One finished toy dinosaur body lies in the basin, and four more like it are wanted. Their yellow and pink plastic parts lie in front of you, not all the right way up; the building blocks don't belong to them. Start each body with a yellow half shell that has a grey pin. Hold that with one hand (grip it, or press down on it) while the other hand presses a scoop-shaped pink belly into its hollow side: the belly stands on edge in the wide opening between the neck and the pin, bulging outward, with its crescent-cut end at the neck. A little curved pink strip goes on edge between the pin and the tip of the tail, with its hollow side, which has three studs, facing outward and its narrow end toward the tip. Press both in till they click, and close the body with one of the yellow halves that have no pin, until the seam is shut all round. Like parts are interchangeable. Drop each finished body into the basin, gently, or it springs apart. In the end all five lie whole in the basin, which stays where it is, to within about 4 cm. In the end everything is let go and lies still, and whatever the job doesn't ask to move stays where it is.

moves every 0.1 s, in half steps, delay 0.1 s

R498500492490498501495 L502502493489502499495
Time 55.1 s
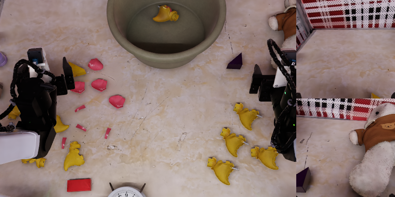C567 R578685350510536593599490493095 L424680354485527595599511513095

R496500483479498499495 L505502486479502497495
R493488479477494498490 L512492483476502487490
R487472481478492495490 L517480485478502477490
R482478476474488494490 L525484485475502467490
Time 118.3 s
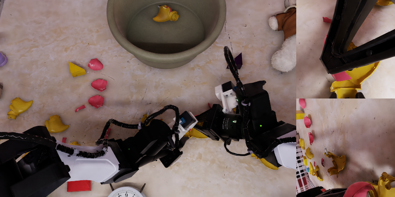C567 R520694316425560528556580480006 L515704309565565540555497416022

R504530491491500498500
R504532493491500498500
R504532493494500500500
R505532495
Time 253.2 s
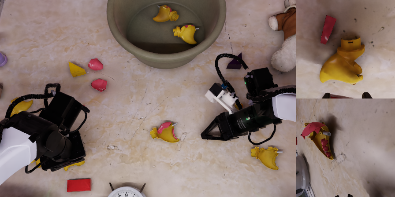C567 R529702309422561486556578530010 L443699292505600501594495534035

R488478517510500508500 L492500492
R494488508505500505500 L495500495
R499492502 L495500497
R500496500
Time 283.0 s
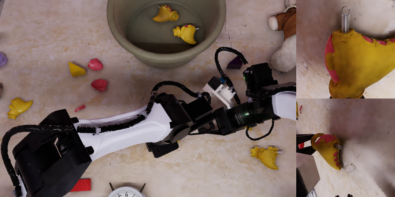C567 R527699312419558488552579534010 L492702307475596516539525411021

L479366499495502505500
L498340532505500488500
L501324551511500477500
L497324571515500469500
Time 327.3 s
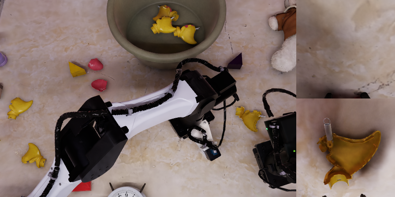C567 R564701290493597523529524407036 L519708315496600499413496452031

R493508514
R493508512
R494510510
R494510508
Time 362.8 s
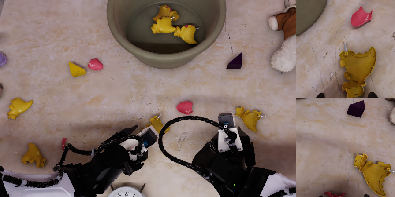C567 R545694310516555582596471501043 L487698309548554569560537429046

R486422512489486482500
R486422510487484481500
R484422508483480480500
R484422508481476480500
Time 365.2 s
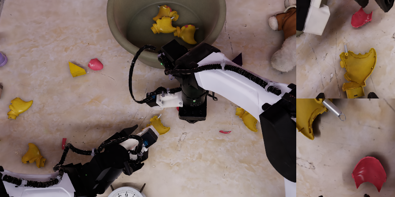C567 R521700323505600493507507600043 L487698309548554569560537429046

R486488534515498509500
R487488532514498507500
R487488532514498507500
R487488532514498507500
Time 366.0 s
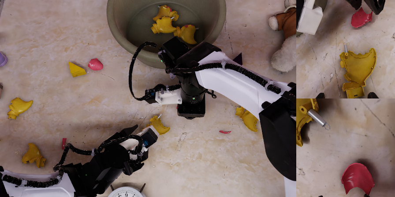C567 R519701327502600497505503600043 L487698309548554569560537429046

R500490506
R500494502
R500494500
R500494500
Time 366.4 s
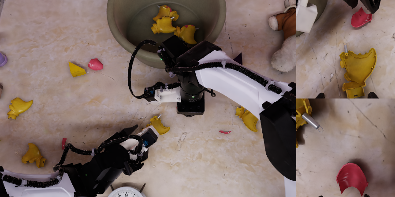C567 R519700328502600499505501600043 L487698309548554569560537429046

R501496498
R501496498
R501496498
R501496498
R501496498
R501496498
R501496498
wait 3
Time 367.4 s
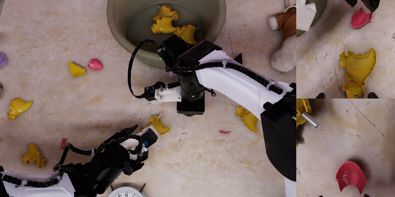C567 R519699328502600500505500600043 L487698309548554569560537429046

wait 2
L491508496497500505495
L483518490493500512495
L481514488491500515491
L478510487490500517494
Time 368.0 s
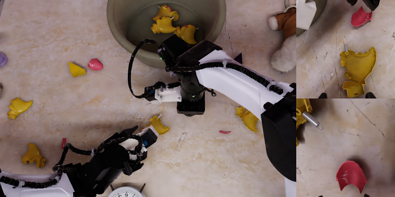C567 R519699328502600499505500600043 L487698308548555568560537429040

L481490490493498514500
L482478494495498512500
L503432497506498490500
L523394500517500469500
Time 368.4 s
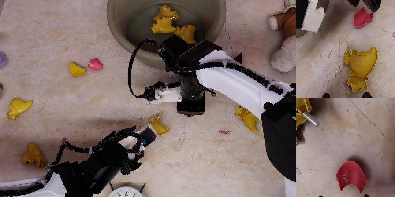C567 R519699328502600499505500600043 L486693308547556568559537429036

L521440501514500474500
L511502503507500488500
L500554506499498504500
L491574506497498511500
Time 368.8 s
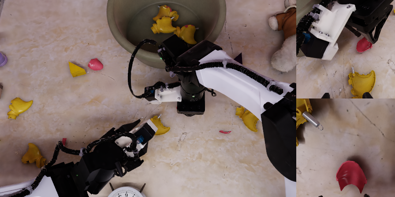C567 R519699328502600499505500600043 L489684308554546570563533430036

L491566504497498511500
L491556504498498509500
L487542505498498509500
L484536504498498509500
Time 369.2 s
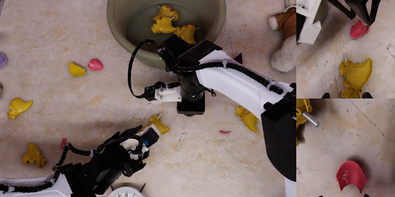C567 R519699328502600499505500600043 L489694308551551569561535429036

L484526504500498506500
L487522499500500506500
L487520499500500506500
L485518500500500506500
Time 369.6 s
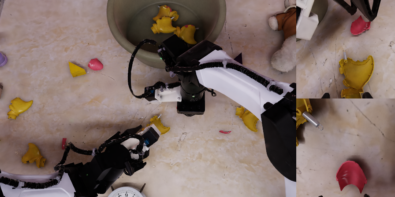C567 R519699328502600499505500600043 L489696309550552569561535429036

L485518498500500506500
L485520498500500508500
L487518497500500506500
L494510500
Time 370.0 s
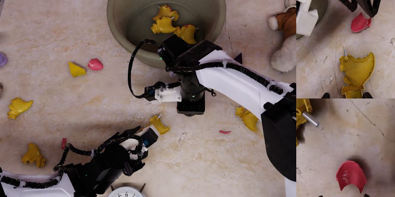C567 R519699328502600499505500600043 L488697308550553569561535429036

hold
hold
hold
hold
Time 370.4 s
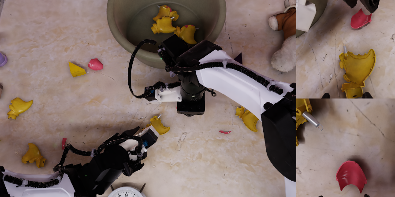C567 R519699328502600499505500600043 L488698308549553569560536429036

hold
R498514500500498502495 L500518500
R497526503499496502495 L502534501
R495532503500496502490 L503536503
R493534504500496502490 L506520507
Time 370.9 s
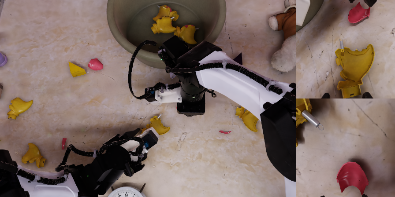C567 R519700328502600500505500600038 L487702308548555568559537428036

R495536503498496500494 L513500511504498493500
R497536503 L513500511504500493500
R496536501 L511498510503500495500
R498542499 L510494508
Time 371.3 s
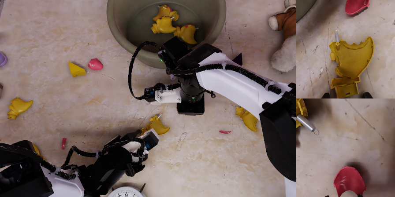C567 R519701328501600501504499600030 L487706309547555569560537429036

R499544496 L510492506
R501544496 L509492504
R499540496 L509494504
R499538496 L509494504
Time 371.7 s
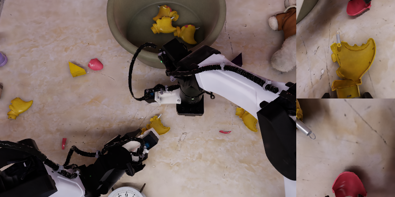C567 R519703329501600501504499600030 L487706309548554569560537429036

R499534496 L509494504
R501534496 L507494502
R501532496 L502498501
R501532496 L502500500
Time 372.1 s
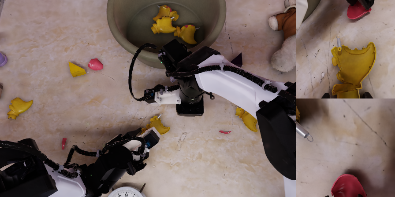C567 R519704329500600502504498600030 L488705310548554569561537430036

R500532494493498498500
R500532494493498498500
R500526494
R499514496
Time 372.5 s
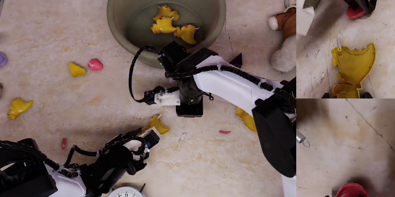C567 R519707328502600500504500600030 L488705310548554569561537430036

hold
R500500500500500500495 L500500500500500500495
R502500500500500500495 L500498500500500500495
R502498500500500500494 L500498500500500500494
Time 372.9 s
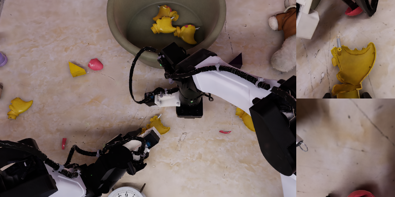C567 R519708328502600499503501600027 L488705310548554569561537430033

R501496498500500500494 L500500498500500500494
R503496495498500499494 L500500500500500500494
R503494495498500499494 L500500500500500500494
R505492495498500499494 L500500500500500500494
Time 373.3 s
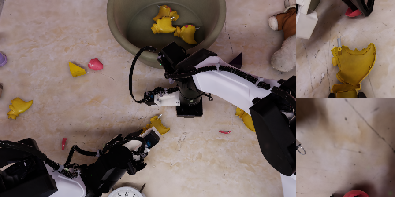C567 R518708329501600500503500600020 L488705310548554569561537430024

R504492493498500499494 L500500498500500500494
R502490493498500499494 L500500498500500500495
R503490495498500499494 L500500500500500500495
R503488495498502499494 L500500500500500500507
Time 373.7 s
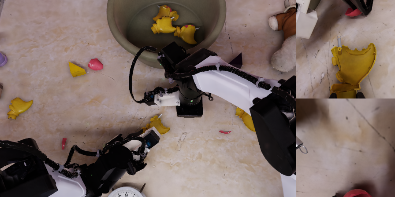C567 R519707329501600500503500600015 L488705310548554569561537430022

R503486495500502498495
R503480495500500500495
R503474497500502500495
R503474497500502500495
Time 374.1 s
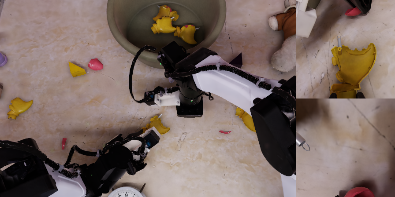C567 R519707328502600499503500600009 L488705310548554569561537430022

R501478498500500498495
R503482495500500498495
R503482497500502498495
R505482497500502498495
R505482497500502498507
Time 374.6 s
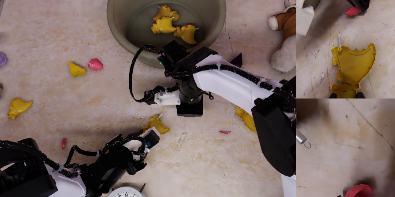C567 R519706328502600499503501600006 L488705310548554569561537430022

R502482500
R499482504
R498484507
R498488507
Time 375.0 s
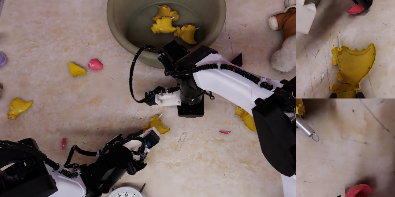C567 R519705327503600497503503600006 L488705310548554569561537430022

R499490504
R499492504
R499494504
hold
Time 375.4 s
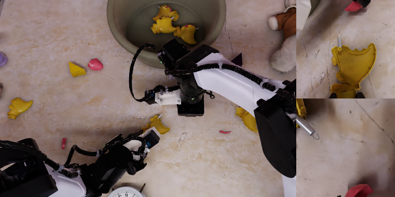C567 R519704328502600498504502600006 L488705310548554569561537430022

hold
hold
hold
hold
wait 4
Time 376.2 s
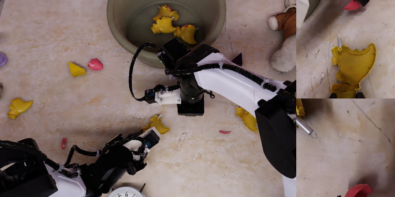C567 R519704328502600499504501600006 L488705310548554569561537430022

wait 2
L499496504493510496505
L496496507487520491500
L496494509481528488500
L498494500479534489500
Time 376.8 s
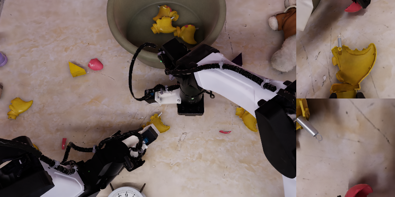C567 R519704328502600500504500600006 L488704312552554566560533427022

L503498489469532485500
L508502483460524481500
L510504483455518478500
L509504485453512477500
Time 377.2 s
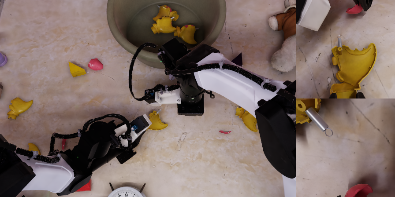C567 R519704328502600500504500600006 L486703314562557553554518418022

L506506484463508483500
L506504484475506490500
L508500483484506494500
L503500487489504497500
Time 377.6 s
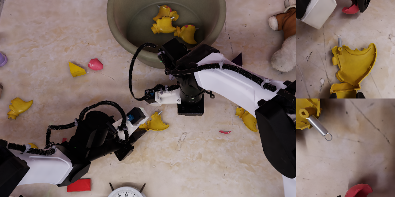C567 R519704328502600500504500600006 L487704314568559543553502415022

L501500489491502498500
L500500492493502498500
L499500494
hold
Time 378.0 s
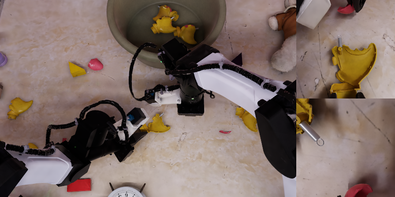C567 R519704328502600499504501600006 L488704313569560540552498414022

hold
hold
hold
hold
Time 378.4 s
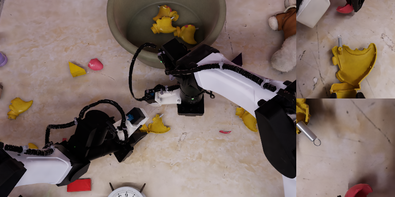C567 R519704328502600499504501600006 L488704312570560539551497414022

R482470502505510513505
R465440507513520526500
R460422504516548539500
R461414500517570551500
R464426495509586560500
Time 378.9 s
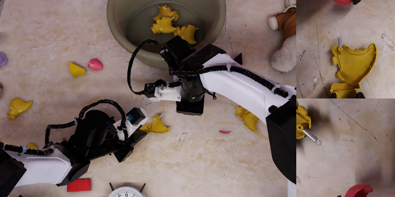C567 R517698328494600505517496598006 L488704312570560539551497414022

R466440496504594565500
R461448502497596569500
R461448508491596572500
R458444513488590577500
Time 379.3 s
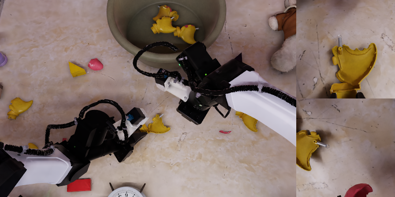C567 R516691323473595513558505582006 L488704312570560539551497414022

R458442515485586578500
R458440515479580580500
R456438515477574582500
R458438515473568581500
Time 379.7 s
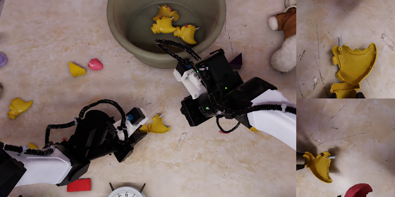C567 R515687322453586521581533548006 L488704312569560539551497414022

R459438510471562580500
R458436515470554578500
R460436514470550578500
R467446517468548570500
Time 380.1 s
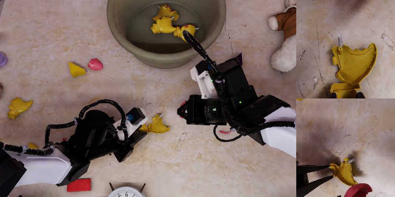C567 R513685320435572525576564512006 L488704312569560539551497414022

R476454518469548564500
R460448522479540555500
R444440524489534548500
R411458514497518538500
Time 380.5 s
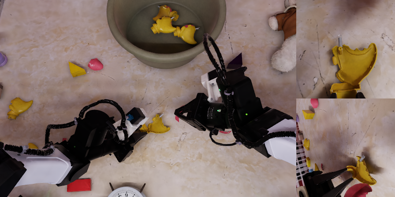C567 R511684319426561530558579481006 L488704312569560539551497414022

R385486500499502527500
R410530504495500514500
R443550519493502506500
R467522533501506506500
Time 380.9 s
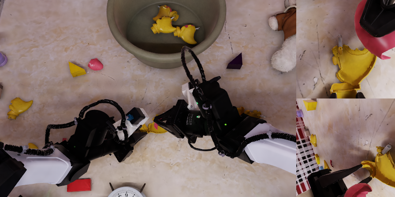C567 R498690315422558524552581472006 L488704312569560539551497414022

R473500534508504508500
R477478533513504511500
R479472532513502511500
R481472530513502509500
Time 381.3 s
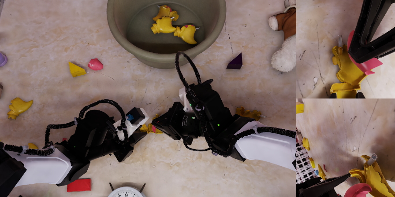C567 R497695316423560523552579469006 L488704312569560539551497414022

R482474525512502507500
R483476523512502507500
R484476525512502507500
R487480522510502506500
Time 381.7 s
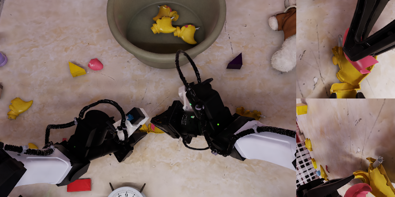C567 R496694317423558525551581470006 L488704312569560540551497414022

R489486515507500504500
R495494505
hold
hold
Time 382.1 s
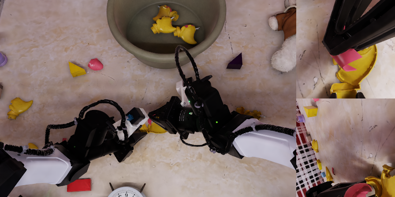C567 R494691320421555528549583473006 L488704312569560540551497414022

hold
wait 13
R498512499496504491500
R495520497494510483500
R493526498493512481500
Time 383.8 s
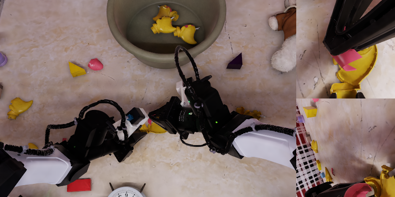C567 R494692319423557528550582472006 L487704312569560540552497414022

R492522502496512483500
R500518506495512487500
R502512508496510491500
R500502508497508495500
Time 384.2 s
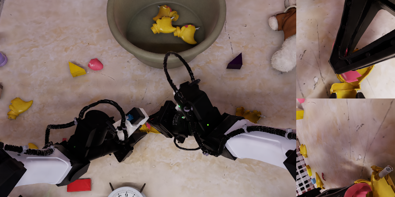C567 R493696318429564529556577469006 L487704312569560540552497414022

R498498507498506499500
R495496505
R497494503
R495494503
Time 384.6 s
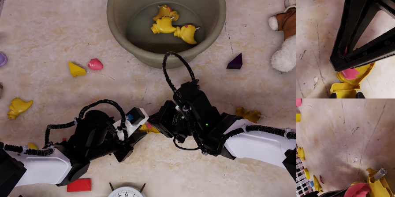C567 R494697319430565530557576468006 L487704312569560540552497414022

R497494503
R497496503
hold
hold
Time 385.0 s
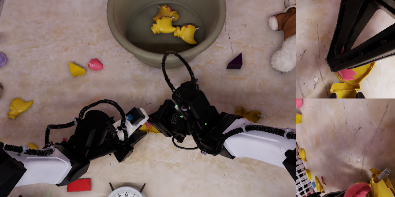C567 R493696319430565530556576467006 L487704312569560540552497414022

hold
R500504500500502500500
R500508500
R500510502
R500510502
